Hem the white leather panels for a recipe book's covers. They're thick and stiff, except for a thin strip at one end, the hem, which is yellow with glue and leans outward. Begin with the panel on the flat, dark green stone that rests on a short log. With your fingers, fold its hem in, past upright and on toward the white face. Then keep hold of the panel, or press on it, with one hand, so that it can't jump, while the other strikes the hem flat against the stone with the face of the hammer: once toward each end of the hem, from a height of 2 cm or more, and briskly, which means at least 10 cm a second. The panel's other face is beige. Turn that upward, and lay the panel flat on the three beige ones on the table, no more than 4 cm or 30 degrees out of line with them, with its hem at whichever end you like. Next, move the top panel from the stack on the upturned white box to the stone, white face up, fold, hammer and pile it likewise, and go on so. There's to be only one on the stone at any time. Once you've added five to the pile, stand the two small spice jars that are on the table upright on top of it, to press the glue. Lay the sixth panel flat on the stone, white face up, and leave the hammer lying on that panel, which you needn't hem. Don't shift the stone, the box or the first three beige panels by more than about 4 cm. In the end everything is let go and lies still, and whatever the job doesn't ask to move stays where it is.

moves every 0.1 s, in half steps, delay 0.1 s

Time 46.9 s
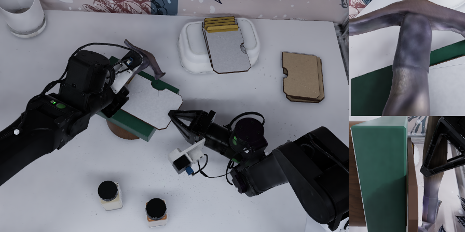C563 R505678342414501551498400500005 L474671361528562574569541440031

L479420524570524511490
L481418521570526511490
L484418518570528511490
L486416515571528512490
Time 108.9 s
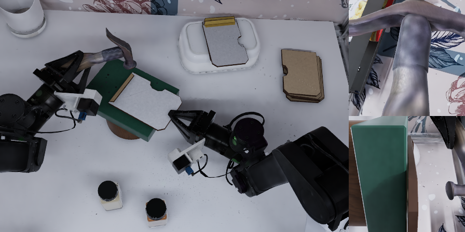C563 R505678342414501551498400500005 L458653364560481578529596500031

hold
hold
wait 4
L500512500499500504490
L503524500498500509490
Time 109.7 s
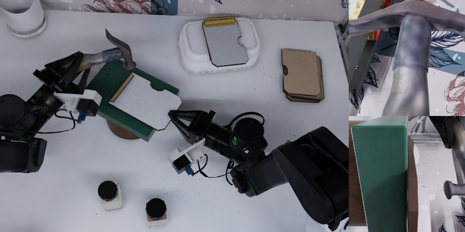C563 R505678342414501551498400500005 L458654364560482578530596500031

L507552501498500522490
L512574501498500532490
L516590502498500539490
L519598502498500542490
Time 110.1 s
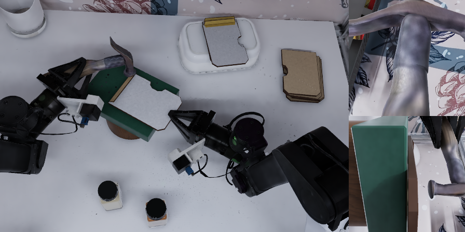C563 R505678342414501551498400500005 L458659364560486578524597499031

L511540499500500520490
L500492497499500502490
L494478498493500489490
L484460478493502482490
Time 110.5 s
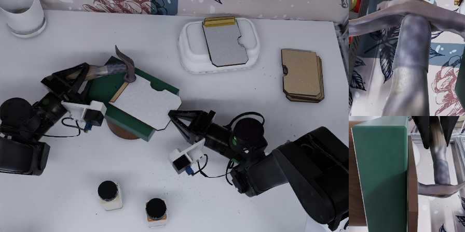C563 R505678342414502551498400500005 L458664364561490578515599501031

L475440458497502478490
L466428449503502477490
L465448437505502486490
L467474429506504495490
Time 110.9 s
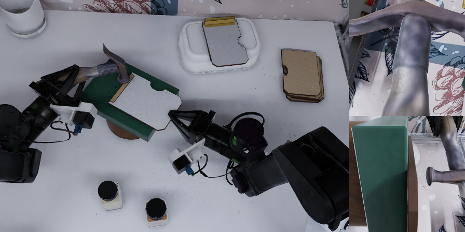C563 R505678342414502551498400500005 L454659358559487580525597498031

L478492443
L499516469503504512490
L515532487507506523490
L521556493507504533490
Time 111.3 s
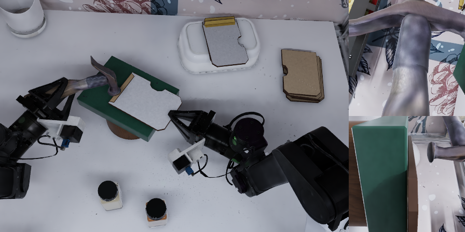C563 R505678342414502551498400500005 L449661351559488580525597496031

L522580497502504540490
L512534497503502520490
L505490496500502500490
L498474499494502488490
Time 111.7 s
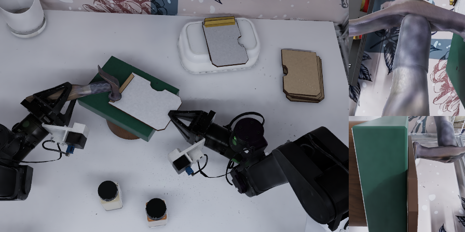C563 R505678342414502551498400500005 L450664351561490579514599502031

R499486502 L486448505496502476490
R499474502 L477422507499504469490
R500470500 L471420511502502471490
R507446498 L458402525505502481490
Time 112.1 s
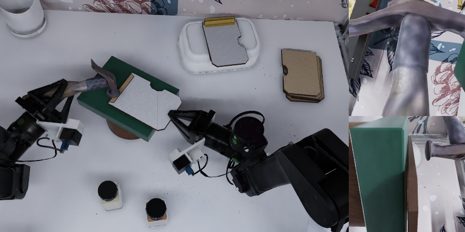C563 R505678342414503551497400501005 L449661351560488579523597498031

R515420497 L449390534504504488490
R541422506498508509497 L470414535489496489490
R566428529499520514496 L501454531469490484490
R589436551501532518496 L528498526450486479490
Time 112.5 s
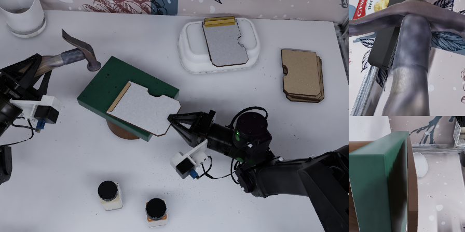C563 R504674338411510545493401507005 L440645355557479580530595504031

R604434568501540521496 L534516534442482478490
R614430578501548521496 L522516540439474478490
R621430586500554520496 L514510541440468479490
R603432582507554518496 L504506531455474486490
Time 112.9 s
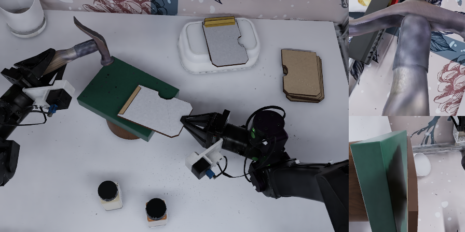C563 R512673336410511542496401517005 L447644359551494586541590482031

R608432586508556516496 L506504525457474487490
R616432589508560516496 L510502523455474486490
R608432589510558513496 L512488517469480488490
R616432592510562513496 L517476513470482487490
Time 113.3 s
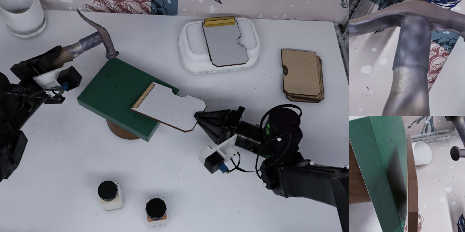C563 R520672338412511546500403524005 L449648363541513590550580467031

R598434586514558511496 L508474506482486491490
R614432591513562513496 L515470509476484489490
R602434587515558509496 L515468507485488491490
R614430588514560511496 L521464512479486488490
